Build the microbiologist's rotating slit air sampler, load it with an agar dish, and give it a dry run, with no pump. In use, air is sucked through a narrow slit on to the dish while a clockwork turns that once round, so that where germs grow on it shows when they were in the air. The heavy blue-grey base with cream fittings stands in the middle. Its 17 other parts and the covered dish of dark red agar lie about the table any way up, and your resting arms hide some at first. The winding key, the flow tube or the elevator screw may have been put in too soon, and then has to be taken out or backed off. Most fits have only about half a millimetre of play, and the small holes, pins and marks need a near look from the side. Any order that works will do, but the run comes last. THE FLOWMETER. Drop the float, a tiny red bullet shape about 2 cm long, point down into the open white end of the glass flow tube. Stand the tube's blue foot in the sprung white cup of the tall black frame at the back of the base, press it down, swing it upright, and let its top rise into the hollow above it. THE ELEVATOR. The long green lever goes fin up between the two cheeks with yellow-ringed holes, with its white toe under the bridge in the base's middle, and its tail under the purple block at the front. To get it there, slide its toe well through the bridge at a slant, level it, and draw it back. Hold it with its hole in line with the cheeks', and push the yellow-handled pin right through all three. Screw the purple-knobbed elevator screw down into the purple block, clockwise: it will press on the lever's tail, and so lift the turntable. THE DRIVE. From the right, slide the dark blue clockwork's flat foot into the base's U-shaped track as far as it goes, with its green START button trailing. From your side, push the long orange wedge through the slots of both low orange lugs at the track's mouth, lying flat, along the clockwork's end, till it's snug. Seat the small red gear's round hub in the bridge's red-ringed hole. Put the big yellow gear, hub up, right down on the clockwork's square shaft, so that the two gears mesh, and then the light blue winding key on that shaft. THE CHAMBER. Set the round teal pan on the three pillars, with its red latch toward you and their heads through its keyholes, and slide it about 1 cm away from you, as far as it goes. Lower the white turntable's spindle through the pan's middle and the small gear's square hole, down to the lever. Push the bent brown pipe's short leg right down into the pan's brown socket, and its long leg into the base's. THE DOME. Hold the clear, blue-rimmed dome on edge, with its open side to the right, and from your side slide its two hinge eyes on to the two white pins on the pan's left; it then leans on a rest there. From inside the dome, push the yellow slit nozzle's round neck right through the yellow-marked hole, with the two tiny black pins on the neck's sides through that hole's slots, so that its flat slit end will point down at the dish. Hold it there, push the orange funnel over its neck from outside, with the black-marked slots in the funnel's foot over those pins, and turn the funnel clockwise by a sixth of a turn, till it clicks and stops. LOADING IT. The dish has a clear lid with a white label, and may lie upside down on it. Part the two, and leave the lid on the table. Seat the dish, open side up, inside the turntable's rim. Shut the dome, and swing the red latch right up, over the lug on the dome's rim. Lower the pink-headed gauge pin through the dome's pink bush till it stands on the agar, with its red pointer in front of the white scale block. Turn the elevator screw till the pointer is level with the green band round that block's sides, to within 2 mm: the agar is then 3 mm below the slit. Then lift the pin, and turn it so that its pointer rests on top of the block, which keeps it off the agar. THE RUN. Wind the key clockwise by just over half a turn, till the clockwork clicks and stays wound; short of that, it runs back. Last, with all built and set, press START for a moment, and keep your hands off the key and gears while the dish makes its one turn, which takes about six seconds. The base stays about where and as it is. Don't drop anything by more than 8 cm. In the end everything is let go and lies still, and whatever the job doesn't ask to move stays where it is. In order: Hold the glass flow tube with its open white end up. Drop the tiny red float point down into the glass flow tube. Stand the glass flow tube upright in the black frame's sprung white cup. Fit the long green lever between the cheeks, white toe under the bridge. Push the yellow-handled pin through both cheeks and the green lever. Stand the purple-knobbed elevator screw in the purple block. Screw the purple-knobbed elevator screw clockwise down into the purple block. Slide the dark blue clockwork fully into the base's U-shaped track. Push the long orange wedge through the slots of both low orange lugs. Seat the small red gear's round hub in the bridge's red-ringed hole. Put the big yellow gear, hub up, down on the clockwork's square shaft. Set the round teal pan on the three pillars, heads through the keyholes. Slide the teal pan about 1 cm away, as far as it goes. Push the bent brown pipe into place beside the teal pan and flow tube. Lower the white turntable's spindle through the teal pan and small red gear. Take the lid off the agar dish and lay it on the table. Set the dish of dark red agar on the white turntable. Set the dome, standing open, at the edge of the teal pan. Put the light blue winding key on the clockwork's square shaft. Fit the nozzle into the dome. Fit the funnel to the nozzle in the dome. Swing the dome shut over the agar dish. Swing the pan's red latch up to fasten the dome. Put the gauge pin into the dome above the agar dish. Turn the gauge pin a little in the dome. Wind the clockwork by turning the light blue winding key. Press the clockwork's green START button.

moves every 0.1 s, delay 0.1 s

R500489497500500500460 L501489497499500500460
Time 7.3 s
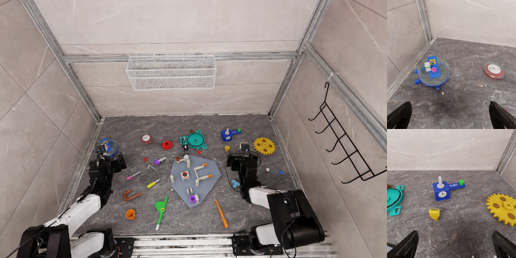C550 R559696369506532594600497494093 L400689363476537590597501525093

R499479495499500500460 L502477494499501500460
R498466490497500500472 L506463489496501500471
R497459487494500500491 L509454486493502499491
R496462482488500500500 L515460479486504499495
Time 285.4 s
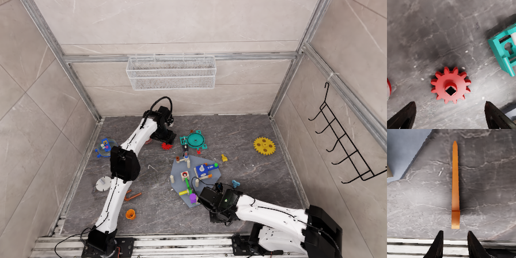C550 R528712300500599514600500505031 L461713398507599516593500463082

L499501498
L499501498
L499501498
hold
hold
L499501498
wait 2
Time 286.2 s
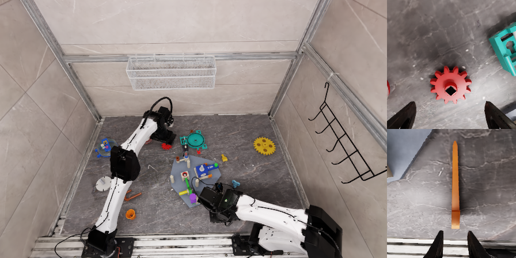C550 R528712300500599514600500505031 L460713398506599515593500463082

L500498501
L501497501
L501497501
R500507501 L501497501
R502513501500501501500 L500497501
R502513500 L500497501
R503517499 L500497501
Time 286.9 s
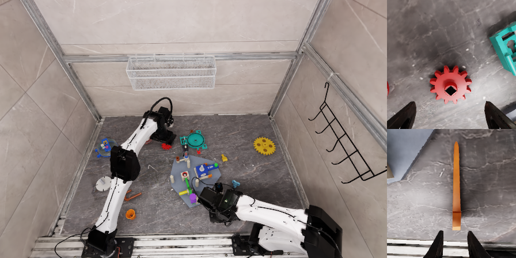C550 R528713300499599514600500505030 L460714398506599515593500463082

R502517500 L501497501
R502518500 L501497501
R502518500
R501516500 L500502499
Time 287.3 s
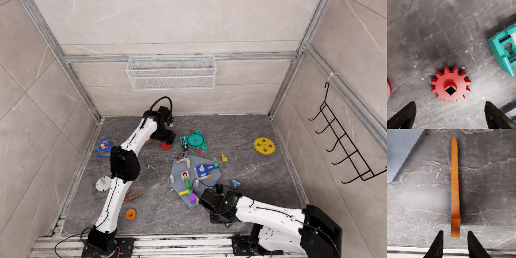C550 R529717300499599514600501505030 L461713398507599516593500463082

R502515500 L499502498
R502515500 L499502499
R503516500 L500502499
R503513499 L500502499
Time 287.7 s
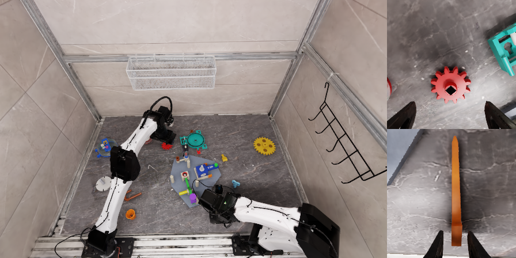C550 R528719301498599515600501504030 L460713398507599516593500463082

R503510498 L500502499
R502508498 L499502499
R503508497 L500502499
R504508497497499498500
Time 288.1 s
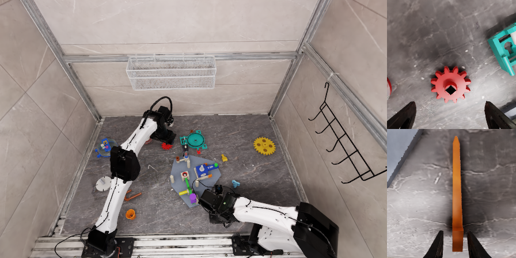C550 R528720301498599515600502504030 L460713398507599515593500463082

R504508496497499498500
R504506497
R502503498
hold
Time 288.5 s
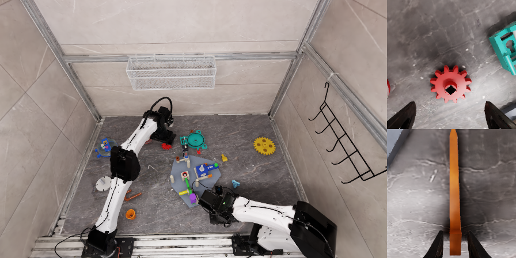C550 R529722300499599513600500504030 L460713398506599515593500463082

L500499501
L500498502
L501498502
L501497502
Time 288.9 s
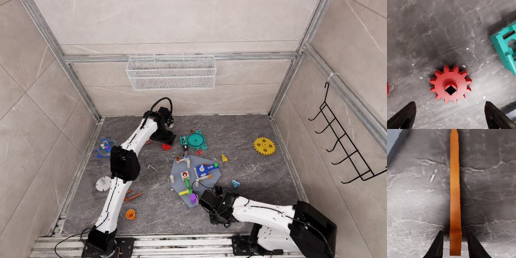C550 R529722300499599513600500505030 L460714397506599514593500463082

L501497502
L501497502
L501497502
L501497502
L500498501
hold
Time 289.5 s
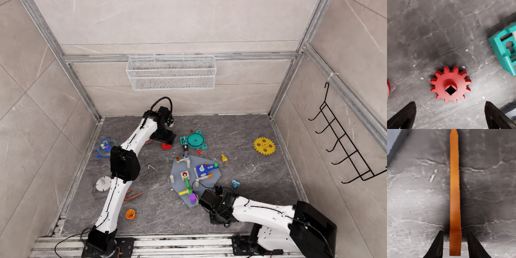C550 R529722300499599513600500505030 L460713398507599515593500463082

hold
hold
R500500500500501500475
R500500500500501500475
R500500500500500500490
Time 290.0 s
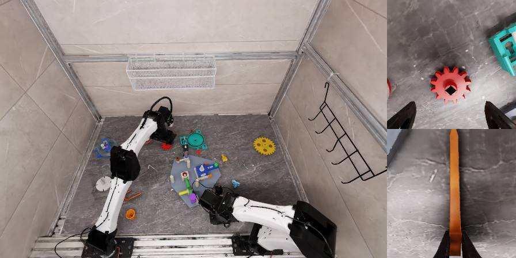C550 R529722300499599513600500505014 L460713398507599515593500463082

R500500500500500500494
R500500500500500500494
R500500500500500500494
hold
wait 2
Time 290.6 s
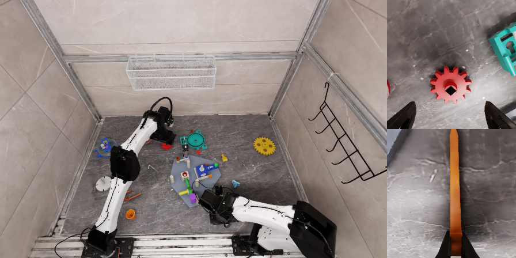C550 R529722300499599513600500505013 L460713398507599515593500463082

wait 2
R508494495498499496490
R516488490496497493490
R508475500498486496490
R497463512502475501490
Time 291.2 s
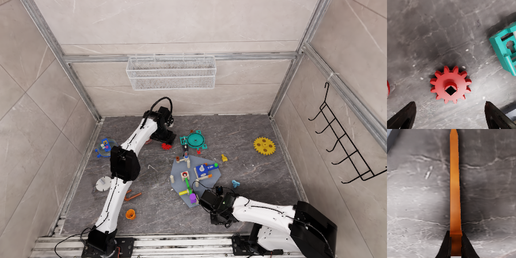C550 R531721299502599511600497506012 L460713398506599515593500463082

R486461537508473507490
R483466553512473509490
R491486553511482506490
R494502548509488504490
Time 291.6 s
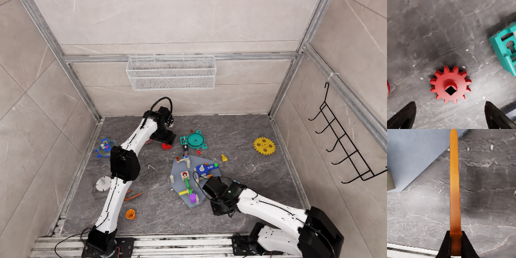C550 R530712310496599516597501523012 L460713398506599515593500463082

R497514530504493501490
R499518517500495499490
R498512508500496500490
R497506505500497501490
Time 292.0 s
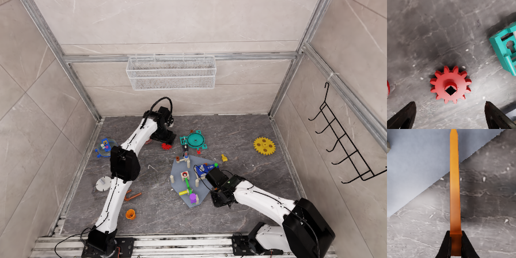C550 R531717318497599517596499527013 L460713398506599515593500463082

R495500505502497502490
R495499504502498502490
R495499503502498502490
R496499503
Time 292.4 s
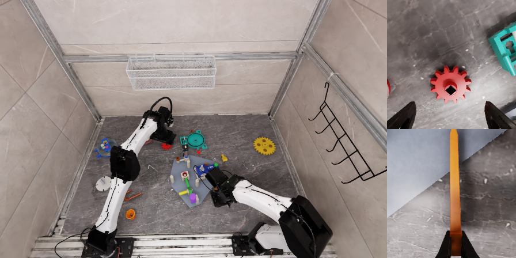C550 R531718319496599516596499528013 L460713398507599515593500463082

R496499502
R498499501
hold
hold
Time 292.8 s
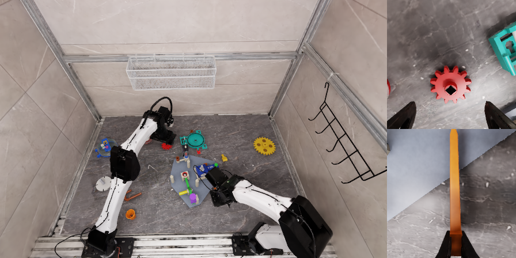C550 R531718319495598517596500530013 L460713398507599515593500463082

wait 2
R500499504
R500500507501501500490
R498500510
R497500512
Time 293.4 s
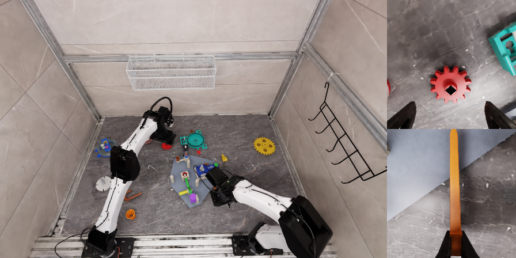C550 R531718320495598518595500530013 L460713398507599515593500463082

R497499511
R496496511
R495495510
R496496509
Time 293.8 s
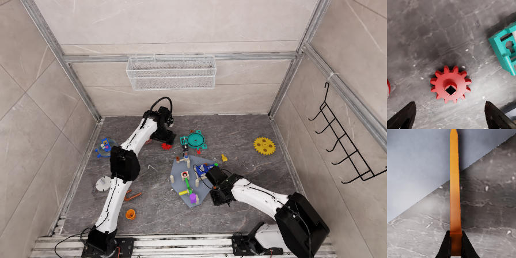C550 R531719321496598517596499530013 L460713398507599515593500463082

R496498508
R497498508
R497499507
R498499506
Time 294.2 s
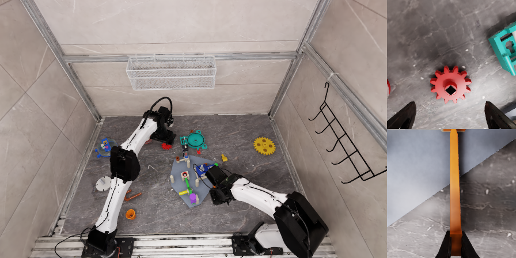C550 R531719321495598517596499530013 L460713398507599515593500463082

R498500505
R498500504
R498501504
R499501503
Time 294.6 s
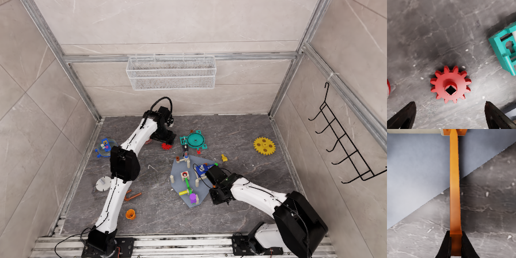C550 R530719322495598518596499530013 L460713398507599515593500463082

R499501503
R499500503
R499499504
R499498505
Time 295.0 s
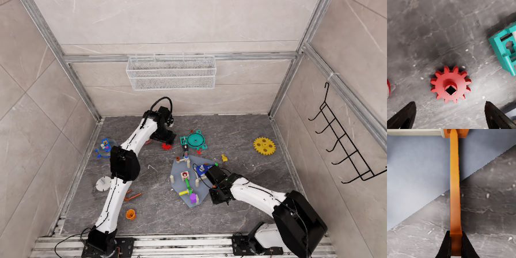C550 R530719323495598518596500530013 L460713398507599515593500463082

R498498508
R497497510
R497498509
R498498506
R498498505
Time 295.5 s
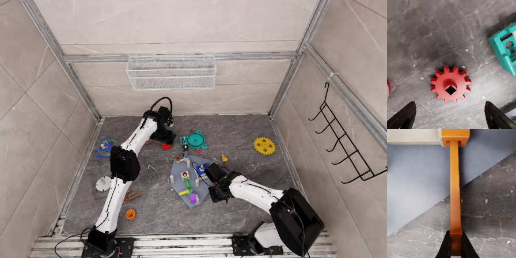C550 R529719324495598518596499529013 L460713398507599515593500463082

R499498504
R498498504
R498498503
R498498503
R499498503
R499498502
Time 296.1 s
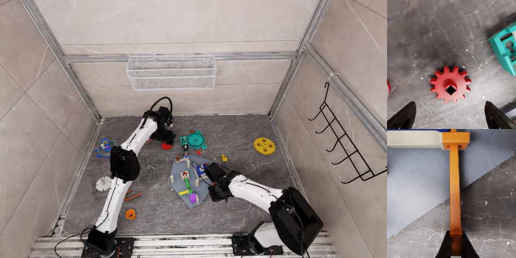C550 R529719325495598518596499529013 L460713398507599515593500463082

R500498501
hold
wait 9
R499500503500500500508
R498500506
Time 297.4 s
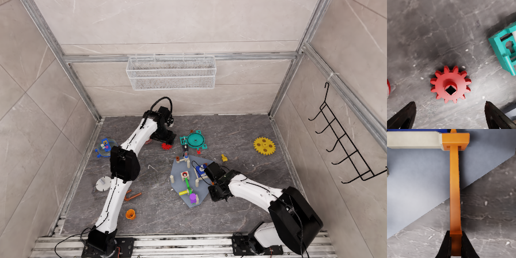C550 R529719325495598517596499529013 L460713398507599515593500463082

R497501508501500500500
R496501510
R495502512
R494502515
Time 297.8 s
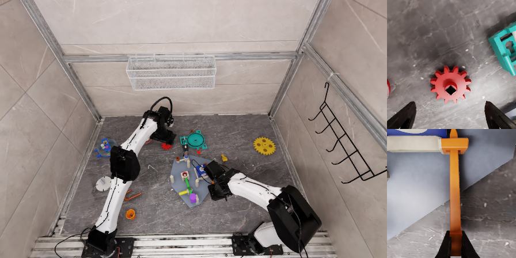C550 R529719326495598517596499529013 L460713398507599515593500463082

R494502516503500500500
R494502516
R494502515
R494502517
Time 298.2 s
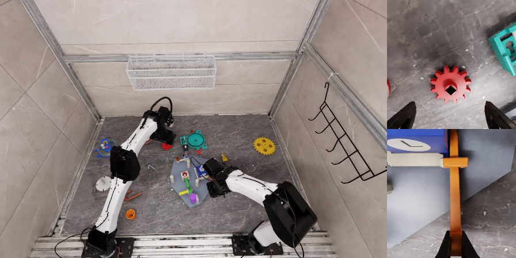C550 R528719329495598517596499528013 L460713398507599515593500463082

R494502517
R494502517
R495502516
R495502516
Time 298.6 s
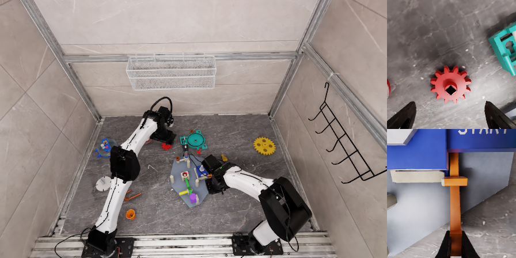C550 R526719333496598517596499528013 L460713398507599515593500463082

R495503515
R495503515
R495502514
R495502513503499501500
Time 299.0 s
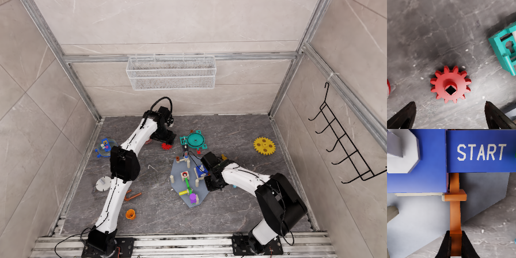C550 R525719337496598518596499528013 L460713398507599515593500463082

R495502513
R494502514
R494502513
R495502511
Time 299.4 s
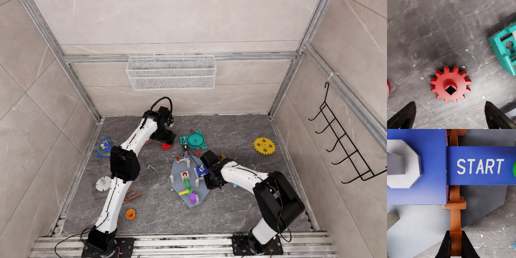C550 R525719338496598518596499529013 L460713398507599515593500463082

R495502511503500501500
R495502511503500501500
R495502511503500501500
R495502511504500502500
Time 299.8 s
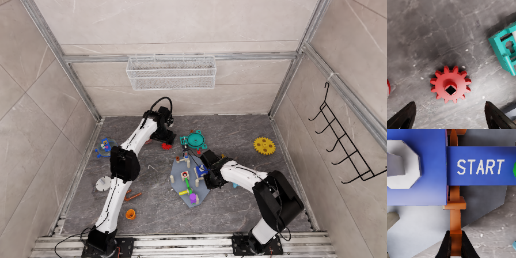C550 R525719338496599517596499529013 L460713398507599515593500463082

R495502510504500502500
R495502510504500502500
R496502507504499502500
R497503504504499501500
R496503504506499502500
R496504505507499502500
R496503506505499502500
R496502507502499501500
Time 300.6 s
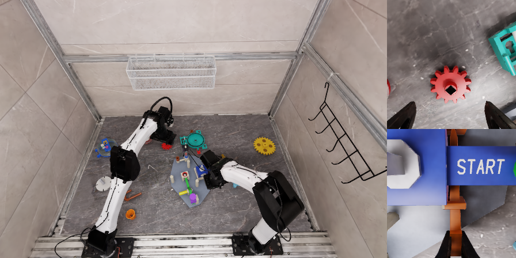C550 R525719338496598517596499529013 L460713398507599515593500463082

R495501508501499500500
R495501508499499500500
R494502510502499501500
R494502511505499502500
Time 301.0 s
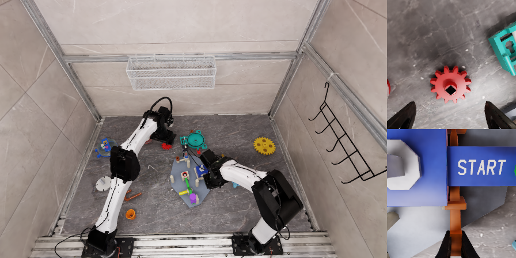C550 R525719338497599515596498529013 L460713398507599515593500463082

R494502513505499502500
R493502515505499502500
R493502517505499502500
R492502519505499502500
R492502519505499502500
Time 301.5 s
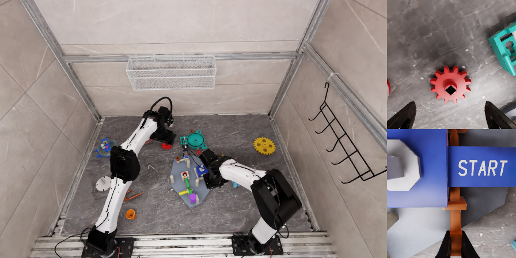C550 R525719338498599514596498529013 L460713398507599515593500463082

R493502519506499503500
R492501519507499503500
R492501519507500503500
R492501519507500503500
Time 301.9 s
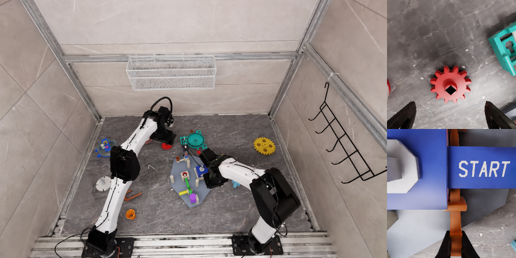C550 R525719338498599512595498530013 L460713398507599515593500463082

R492501519507500503500
R492501519508500503500
R492501519508500503500
R493501514508500503500
R494501511508500503500
R494502508508500503500
R495502506508500503500
R495503504508500503500
R496503504508500502500
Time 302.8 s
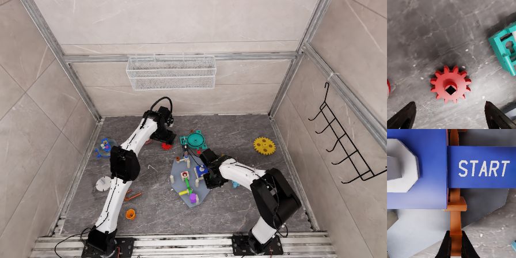C550 R525719338497599514595499530013 L460713398507599515593500463082

R496503504508500502500
R496503505507500502500
R497503504506500502500
R498503502505500501500
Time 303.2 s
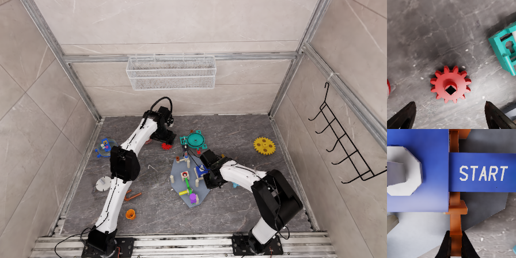C550 R525719339496598517595499530013 L460713398507599515593500463082

R498503502505500501500
R498503503505501501500
R498503503505501501500
R498502503504500501500
R498502504503500500500
R498502504
R498502504503501500500
R497501504503501501500
R498502504
R498502504
R497502503
R496501503
R497502503
R493497512505501502500
R489492519507501503500
R488491521508501503500
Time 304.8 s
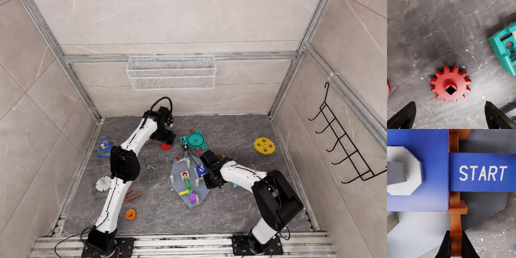C550 R524719340495598519595499530013 L460713398507599515593500463082

R489492519507501503500
R490492517506501503500
R490492518505501503500
R490492518505501503500
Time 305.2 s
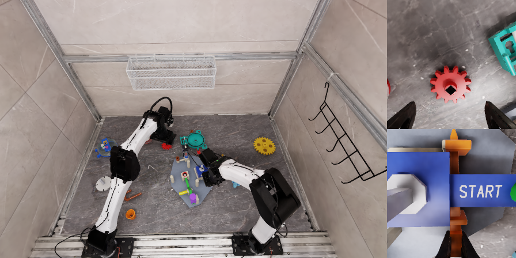C550 R523719343496598520596498529013 L460713398507599515593500463082

R490492518506501504500
R489491519507501504500
R489491518507501504500
R489490520507501505500
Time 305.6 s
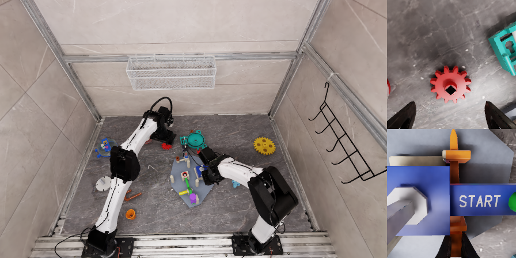C550 R523719344496598520595498530013 L460713398507599515593500463082

R488489522508501505500
R488489521508501505500
R487488524509501505500
R486487526510502506500
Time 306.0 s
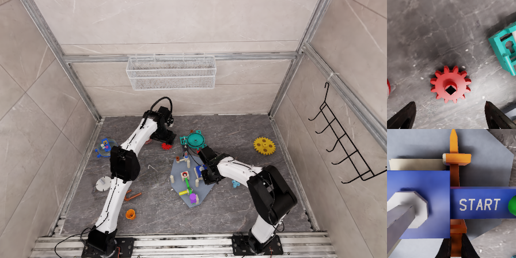C550 R523719345496598520595498530013 L460713398507599515593500463082

R485486528511502507500
R485486527512502507500
R485486527512501507500
R485486527512501507500
R486486527512502507500
R486486527512502507500
R485486527512502507500
R485486527512501507500
R486486527512501507500
R484483535514502508490
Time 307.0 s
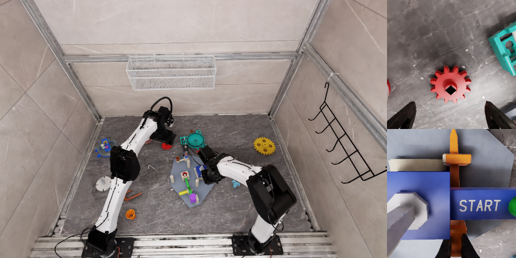C550 R523719345497598519595497530013 L460713398507599515593500463082

R482479543517502509490
R481477545519502510490
R479476548520502510490
R480476547520502510490
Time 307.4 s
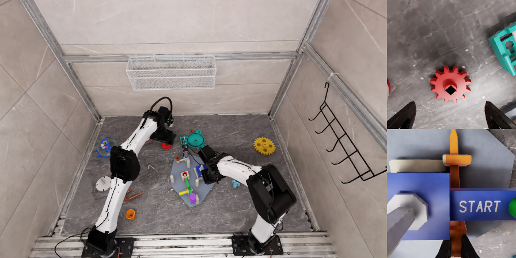C550 R523719345496598519595498530013 L460713398507599515593500463082

R480476547520503510490
R483481537516503508490
R486485530513502506490
R489488524510502505490
R489489523509502505490
R491491519508502504490
R493493515506502503490
R494494512505502503490
R495495510504502502490
R496496508503502502490
R497497506502502502490
R498498503501502501490
R499499501500502501490
R499499501
R499499501
R499499502
R499499502
R499499501
R499499501
R499499501
R499499501
R499499501500501501521
R499499501500501501521
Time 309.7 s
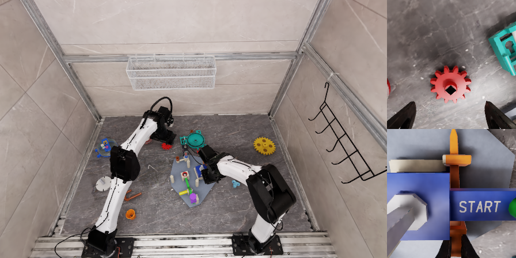C550 R522719345496598519595499530014 L460713398507599515593500463082

R499500500500500500516
R503506490497498498500
R504508488496497497500
R505508488496498497500
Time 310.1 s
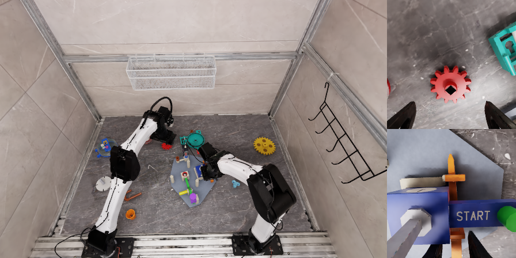C550 R521717349493597523596500527032 L460713398507599515593500463082

R505508488496498497500
R505507489496498497500
R504505491496498497500
R503503493497498498500
R502503494497499498500
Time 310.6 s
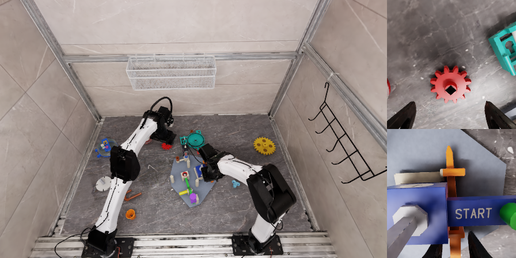C550 R522718347494598521596500527032 L460713398507599515593500463082

R502503495
R501502496
R501502498
hold
